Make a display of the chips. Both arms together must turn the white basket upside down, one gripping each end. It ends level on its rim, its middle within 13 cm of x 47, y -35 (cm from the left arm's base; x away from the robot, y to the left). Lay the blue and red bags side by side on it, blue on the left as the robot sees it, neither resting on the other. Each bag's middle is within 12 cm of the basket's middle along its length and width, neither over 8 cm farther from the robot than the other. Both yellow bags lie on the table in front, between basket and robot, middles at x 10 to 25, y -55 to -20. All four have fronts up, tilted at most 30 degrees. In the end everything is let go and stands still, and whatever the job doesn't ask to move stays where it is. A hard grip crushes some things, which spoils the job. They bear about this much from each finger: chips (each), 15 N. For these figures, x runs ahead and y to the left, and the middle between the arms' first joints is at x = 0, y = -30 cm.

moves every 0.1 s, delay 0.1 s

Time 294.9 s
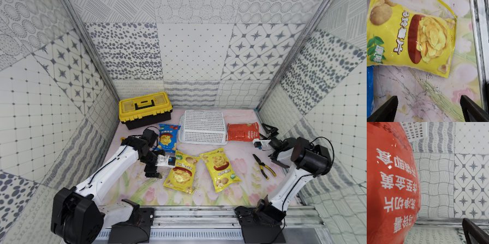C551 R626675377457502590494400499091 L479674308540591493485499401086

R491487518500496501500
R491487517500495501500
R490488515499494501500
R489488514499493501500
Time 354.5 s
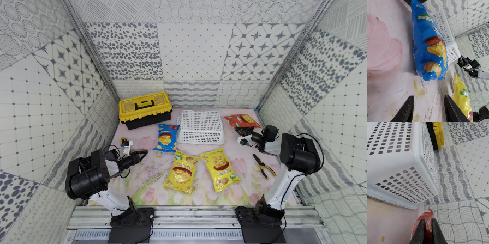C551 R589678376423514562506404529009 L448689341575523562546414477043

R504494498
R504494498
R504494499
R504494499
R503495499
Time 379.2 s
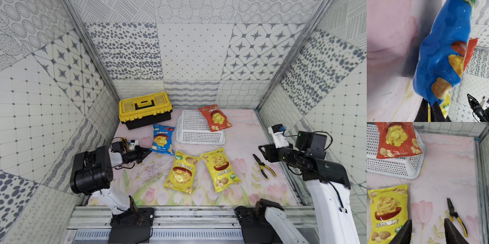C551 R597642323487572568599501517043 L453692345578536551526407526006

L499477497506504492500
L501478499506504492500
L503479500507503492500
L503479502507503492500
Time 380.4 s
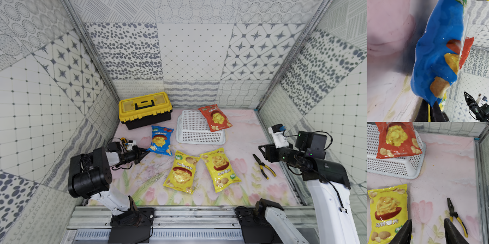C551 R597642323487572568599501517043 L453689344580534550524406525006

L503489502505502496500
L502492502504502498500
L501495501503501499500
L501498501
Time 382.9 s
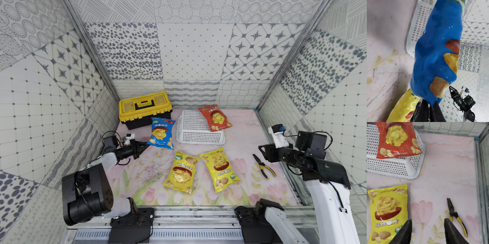C551 R597642323487572568599501517043 L457668344582524551516403520006

L523477510499496496500
L522482514498494497500
L523487518499491498500
L525488521499489499500
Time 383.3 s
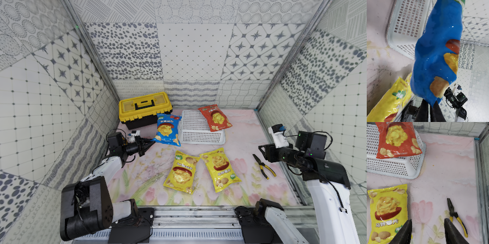C551 R597642323487572568599501517043 L467660344585520550511403520006

L527488525500488500500
L526487529502486500500
L525489531503485500500
L523491532503484500500
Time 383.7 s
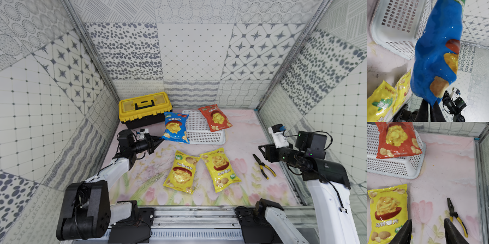C551 R597642323487572568599501517043 L479657346584520551509403523006

L521495534503484499500
L519497537504483499500
L518495539506483499500
L518490541508483499500
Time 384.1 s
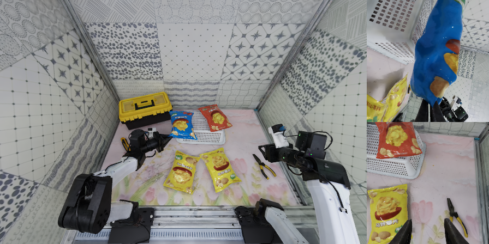C551 R597642323487572568599501517043 L490659350580521556507404526005

L516486542510484499500
L514484542511484499500
L511486539510484499500
L509488536509485499500
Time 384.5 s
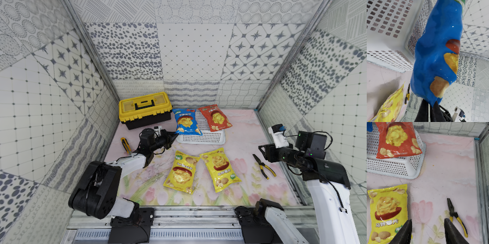C551 R597642323487572568599501517043 L498661357576521562506403525005

L507491534508486499500
L504492532507487498500
L501491527507489498500
L500492524507490498500
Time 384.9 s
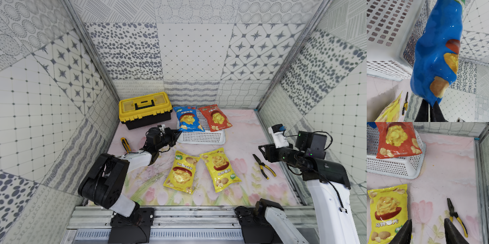C551 R597642323487572568599501517043 L501662362572521567505403524005

L500492522507491498500
L501491521507492499500
L500493519507493499500
L499493518507493498500
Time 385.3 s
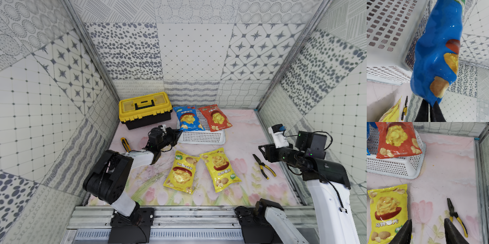C551 R597642323487572568599501517043 L502664364570521569505403524005

L498494517507493498500
L498495515506494499500
L498495514506494499500
L498494514506494499500
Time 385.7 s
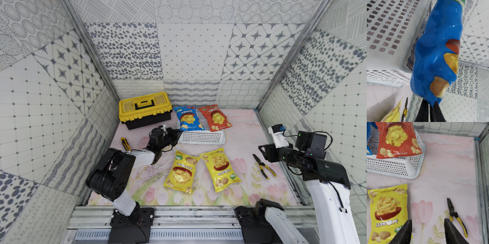C551 R597642323487572568599501517043 L503665365569520569504403523005

L498494513506494499500
L498493513506494499500
L497492513506494499500
L497493513505494499500
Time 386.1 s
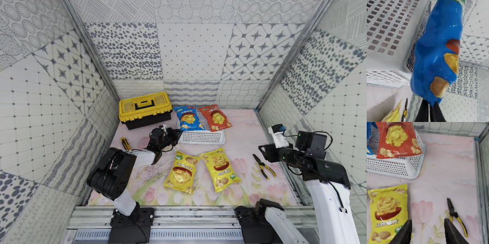C551 R597642323487572568599501517043 L503665365569519570504403523005

L497494512505495499500
L498493511505495499500
L498492508504497499500
L499491506503498499500
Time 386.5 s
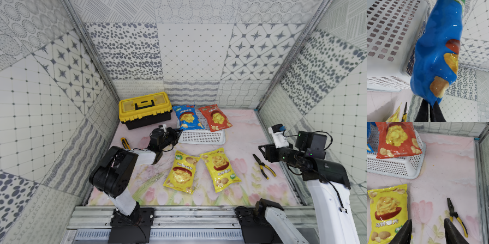C551 R597642323487572568599501517043 L502665368566517573503402520005

L500494503
hold
L500502499
L500502498
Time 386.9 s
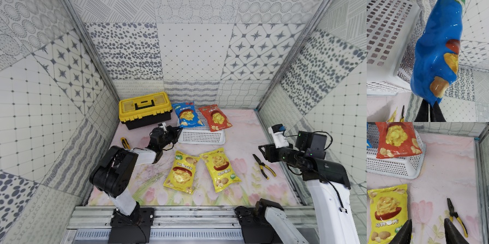C551 R597642323487572568599501517043 L502663369565515574502402518005

L500502498
L500502498
L500503498
L500502498
L500502499
L500502498
L500502499
L502504498
L503505497
L505507497
L506509497
L504511497
L502512499
L500511500
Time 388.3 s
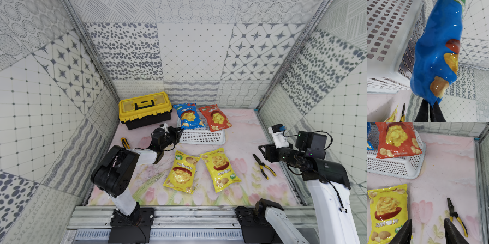C551 R597642323487572568599501517043 L504664368567515573502402519005

L499511500
L499509499
L498507499
L498504500
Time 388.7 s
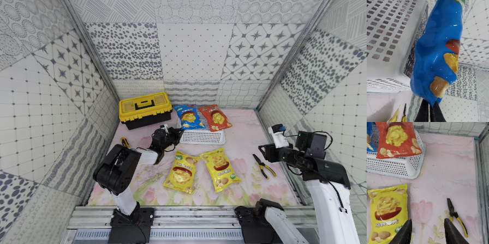C551 R597642323487572568599501517043 L505666368567516573503402519005

L498504500
L498504500
L498505500
L499505500
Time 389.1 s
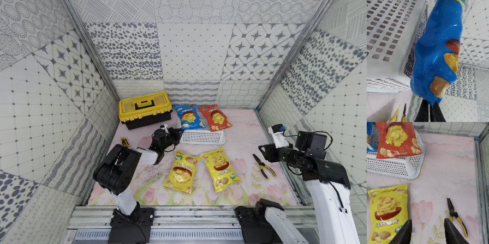C551 R597642323487572568599501517043 L505666368567515573502402519005

L499504500
hold
hold
hold
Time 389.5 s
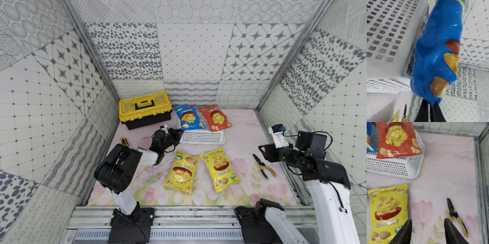C551 R597642323487572568599501517043 L504667368566515573502402518006

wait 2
L500502500
L500504500
L500505500
L500506499
L500507499
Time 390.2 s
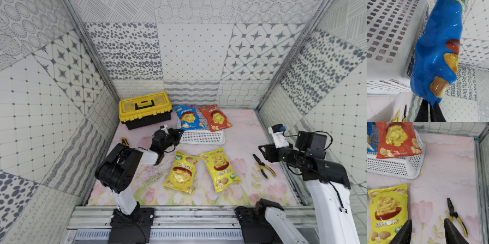C551 R597642323487572568599501517043 L504668368566514574502402517006

L500507499
L500507499
L500506499
L500506499498500501514
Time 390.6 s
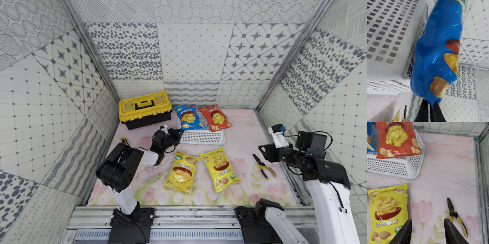C551 R597642323487572568599501517043 L504668368566513574502401517006

L500506499498500501508
L500506499
L500506499
L500506499
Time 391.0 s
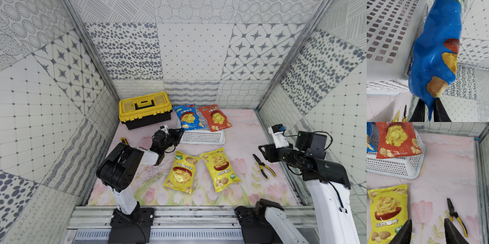C551 R597642323487572568599501517043 L504668368566513574502401517014

L500505499
L499505499
L499504499499500501508
L500503500499500501508
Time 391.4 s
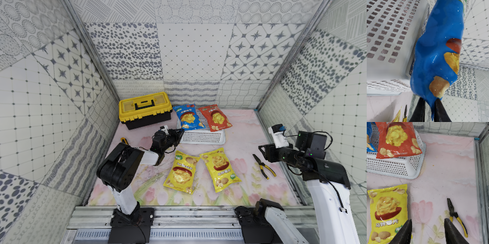C551 R597642323487572568599501517043 L505669368566514574502401517015

L500502500499500501505
hold
hold
hold
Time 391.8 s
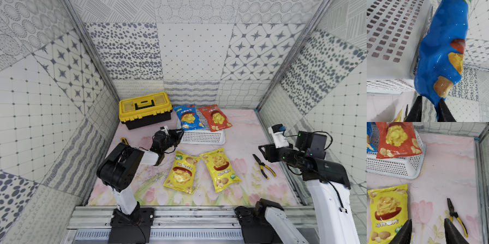C551 R597642323487572568599501517043 L504670367566516573503402519021

L500498501501500500510
L500498501501500500510
L500497501501500500506
L500497501
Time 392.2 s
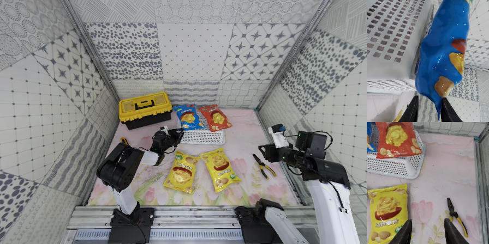C551 R597642323487572568599501517043 L504670367566516573503402519031

L500498501
L500498501
L500498501501500499510
L500498501501500499510
L500498501501500499506
L500498501
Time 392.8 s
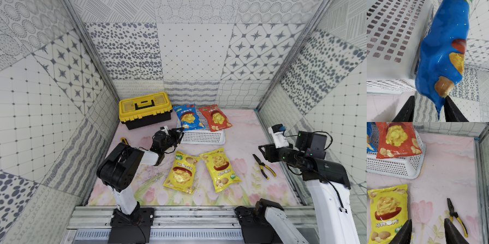C551 R597642323487572568599501517043 L504670367566516573503402519041

L500498501
L500497501
L500497501
L500498501
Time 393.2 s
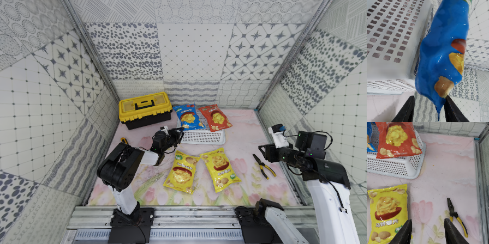C551 R597642323487572568599501517043 L504670368566516573503402518042

hold
hold
hold
hold
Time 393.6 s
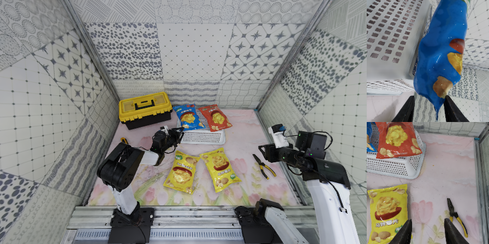C551 R597642323487572568599501517043 L504670368566515574502402518042

L498498498
L496497496
L492495491
L489493486
L485491481
L483488480500500500500
L481489478499501501500
L480492475498502502500
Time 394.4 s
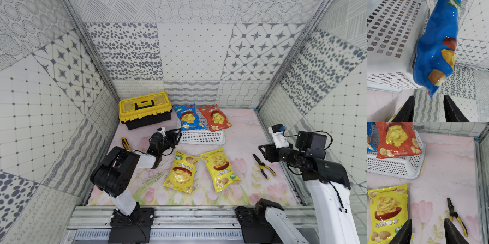C551 R597642323487572568599501517043 L500667364565514575502401517042

L476490471496501504500
L473489469495501505500
L468483467494499508500
L464482466493497510500
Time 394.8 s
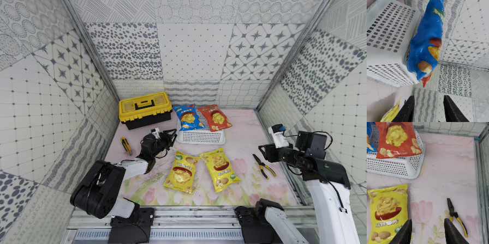C551 R597642323487572568599501517043 L492659357563514576502401516042

L462486465490496512500
L462494465487496513500
L462501467484496514500
L463498469484497514500
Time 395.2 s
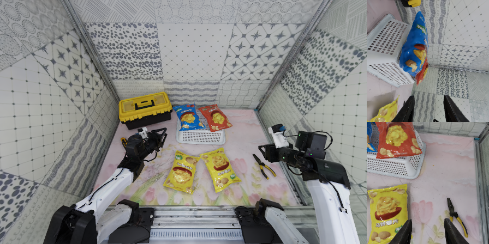C551 R597642323487572568599501517043 L479646349555518581508402517042

L465494469484498514500
L466494467484498513500
L474500470485500511500
L481506472486501509500
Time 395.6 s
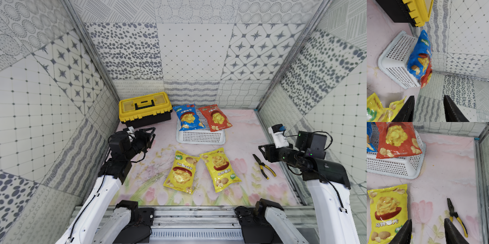C551 R597642323487572568599501517043 L466638344546530584517405525042

L492512478489503506500
L499512483492504503500
L502508487495504502500
L502503490497503501500
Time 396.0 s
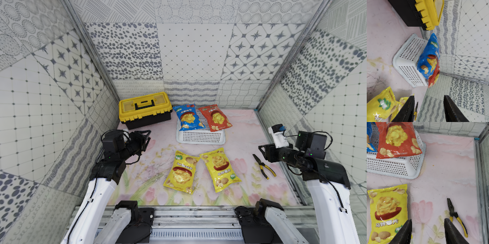C551 R597642323487572568599501517043 L462640340543541580522409534042

L502500491499503501500
L502499492
L501497494
L501498496
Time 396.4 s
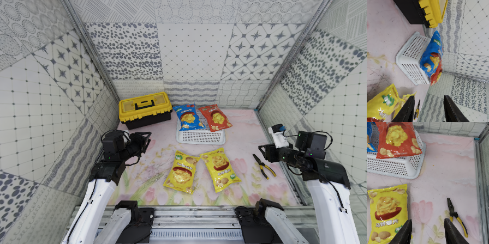C551 R597642323487572568599501517043 L462641338544542579523409535042

hold
hold
hold
hold
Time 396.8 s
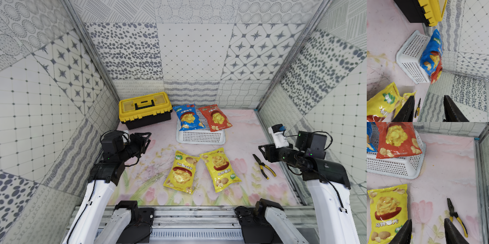C551 R597642323487572568599501517043 L462640337545542579524409535042

hold
hold
hold
hold
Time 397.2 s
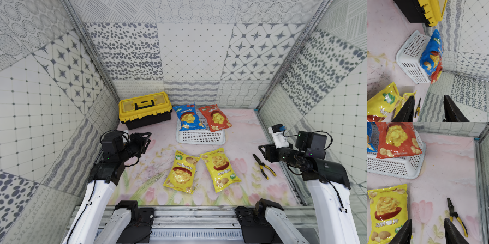C551 R597642323487572568599501517043 L462640337545542579524409535042

hold
hold
hold
hold
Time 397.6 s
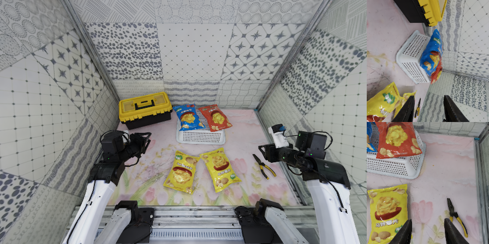C551 R597642323487572568599501517043 L462640337545542579524409535042

hold
hold
hold
hold
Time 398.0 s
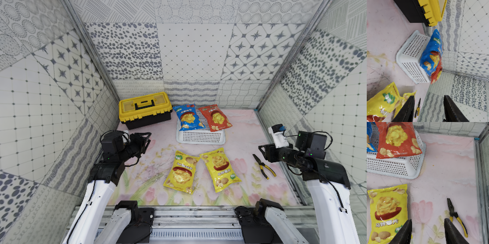C551 R597642323487572568599501517043 L462640337545542579524409535042

done
